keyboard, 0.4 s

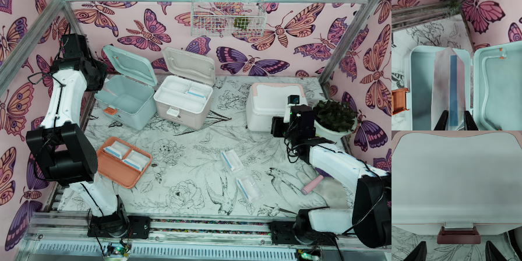R 320 704 521, 4 56 83, 100 0 -5, 61. L -348 584 626, -10 74 66, 39 -58 71, 14. Camera 842, -1 83 56, 100 1 0

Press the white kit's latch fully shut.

R> r1 L> x14
